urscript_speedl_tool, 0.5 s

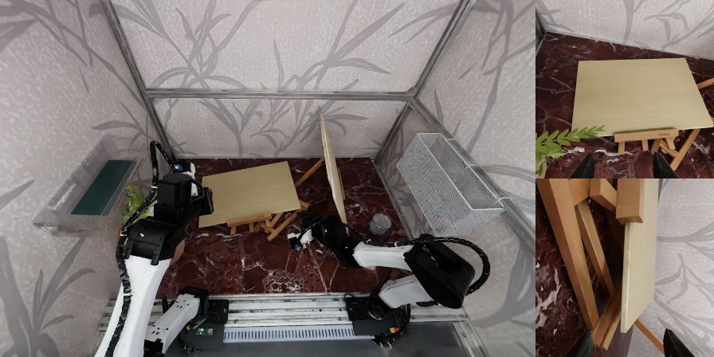R 150 773 446, -54 39 74, -23 -92 32, 50. L -180 525 385, 6 56 83, 98 -20 6, 40. Camera 876, 2 76 65, 100 -2 0

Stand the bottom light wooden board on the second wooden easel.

speedl(in_tool([-0.007, -0.002, 0.037, 0.07, -0.03, -0.11]), a=5) # right
rq_move(114) # right
speedl(in_tool([0.000, 0.000, 0.000, 0.00, 0.00, 0.00]), a=5) # left
rq_move(144) # left
